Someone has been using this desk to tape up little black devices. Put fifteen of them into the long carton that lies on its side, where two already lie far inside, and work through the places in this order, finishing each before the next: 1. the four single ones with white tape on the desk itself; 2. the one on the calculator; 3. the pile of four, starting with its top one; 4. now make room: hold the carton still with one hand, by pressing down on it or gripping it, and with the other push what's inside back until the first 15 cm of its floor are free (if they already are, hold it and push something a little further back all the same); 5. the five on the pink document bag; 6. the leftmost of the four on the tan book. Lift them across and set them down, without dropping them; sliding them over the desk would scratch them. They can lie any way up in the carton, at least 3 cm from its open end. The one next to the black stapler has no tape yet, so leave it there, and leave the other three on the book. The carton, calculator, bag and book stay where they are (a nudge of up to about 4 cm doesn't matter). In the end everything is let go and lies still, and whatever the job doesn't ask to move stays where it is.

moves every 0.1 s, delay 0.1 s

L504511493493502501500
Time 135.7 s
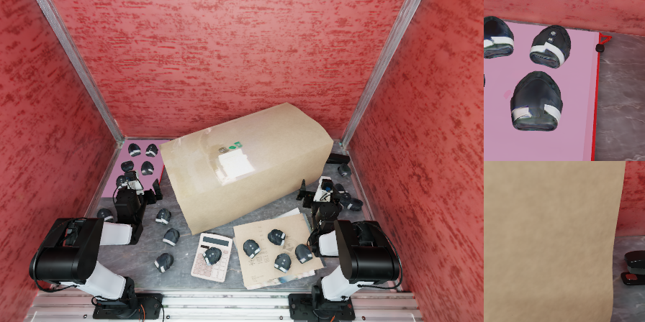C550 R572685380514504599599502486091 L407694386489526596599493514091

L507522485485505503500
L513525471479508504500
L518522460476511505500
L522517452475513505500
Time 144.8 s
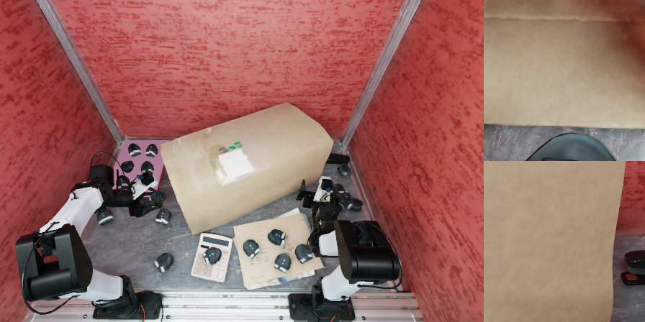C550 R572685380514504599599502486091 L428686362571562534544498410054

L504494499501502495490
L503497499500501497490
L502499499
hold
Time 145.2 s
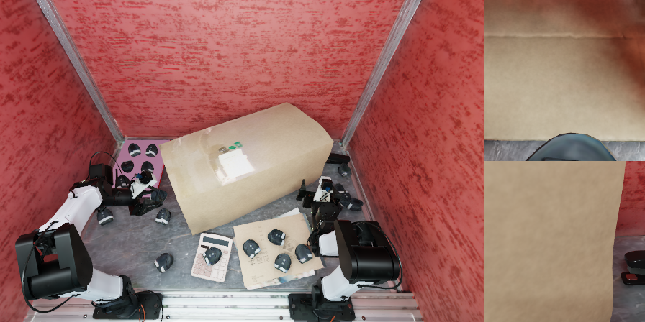C550 R572685380514504599599502486091 L429684363574558533543498410054

hold
hold
L501500507502497497490
L503499514504494493490
L506506514503492491490
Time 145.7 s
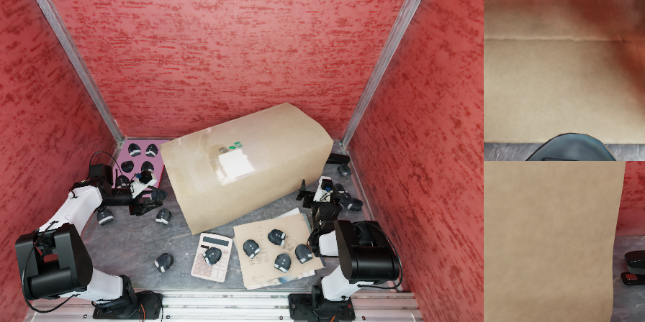C550 R572685380514504599599502486091 L429684364575556535544498410054

L509512511502492490490
L510515511502492492490
L512513512503493493490
L513511514504494495490
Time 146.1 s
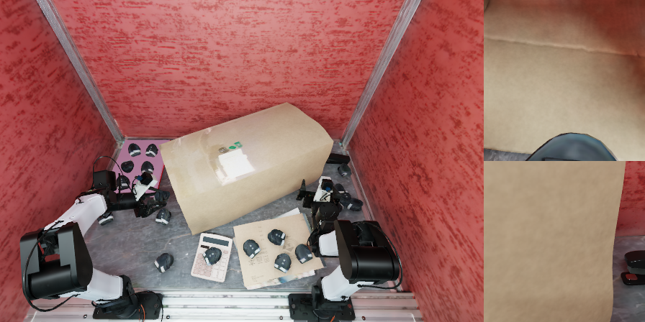C550 R572685380514504599599502486091 L431691365576551541551491415054

L514510515505494496490
L515510517505494498490
L516512518505494499490
L517512520505493500490
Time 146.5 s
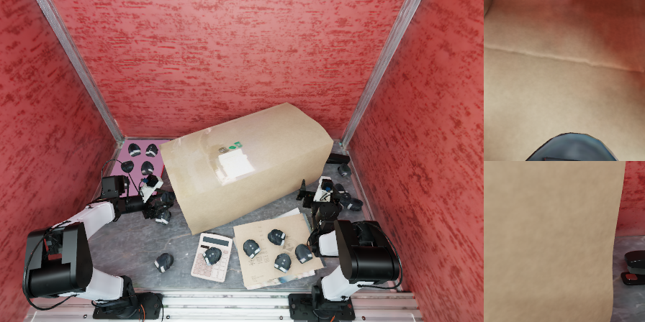C550 R572685380514504599599502486091 L437694368578546544553490416054

L518511522506492501490
L520508525507491502490
L522505528509490502490
L527504532509488502490
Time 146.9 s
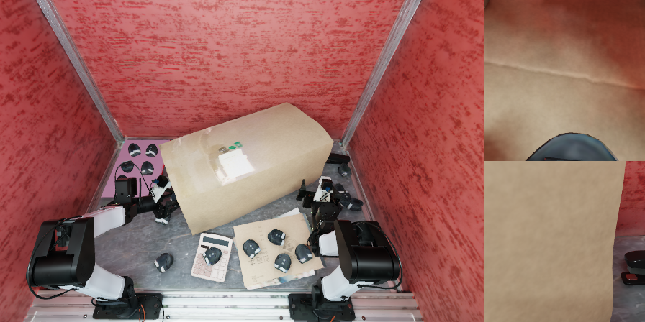C550 R572685380514504599599502486091 L445698371577544546555491417054

L531504535509486501490
L538507536507485502490
L541509536505485503490
L539512533501487505490
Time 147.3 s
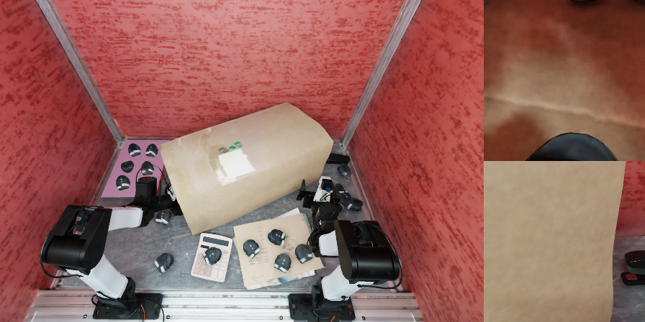C550 R572685380514504599599502486091 L461706377573548548559491420054

L534511533500488507490
L528506532501490508490
L525507528500492508490
L520508524499494508490
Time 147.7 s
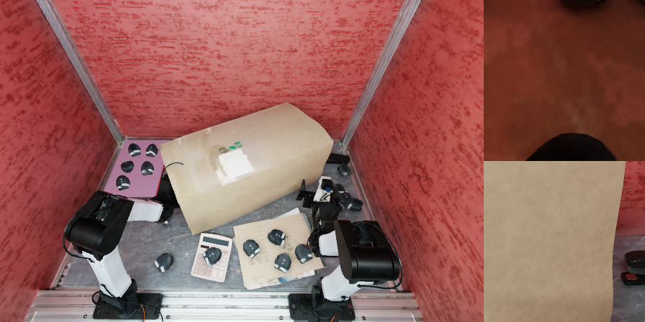C550 R572685380514504599599502486091 L472709383570552549561493421054

L517510521499495508490
L513512517499495508490
L511513514499496508490
L510510512501497506490
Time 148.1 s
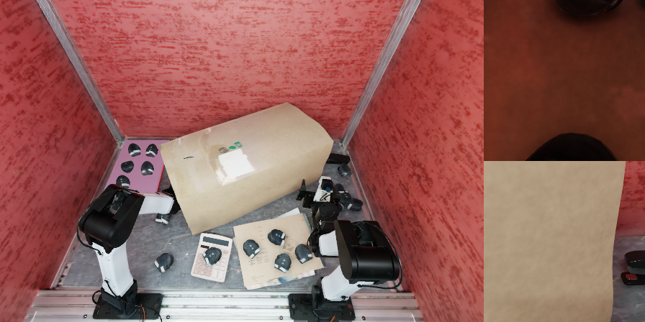C550 R572685380514504599599502486091 L478712387566558547561494421054

L510506513502497504490
L507502511504497503490
L504499510504497502490
L502498508504497502490
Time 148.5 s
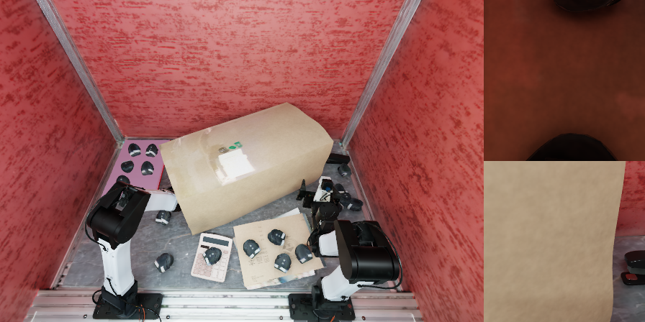C550 R572685380514504599599502486091 L480714388566560546561493421054

L502498508504497502490
L501498508504497502490
L502498508504497502490
L501498507504497501514
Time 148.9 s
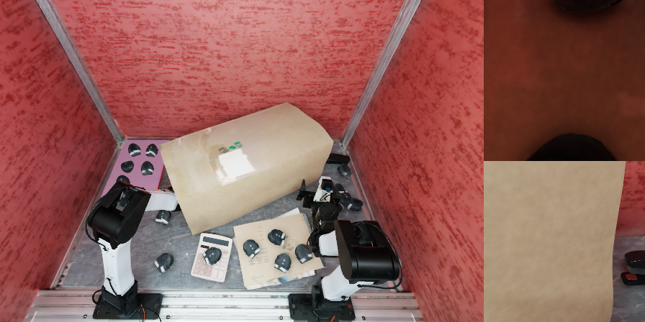C550 R572685380514504599599502486091 L480714389565561546562494421054

L501498506504498501512
L500498505503498500511
L500498503
hold
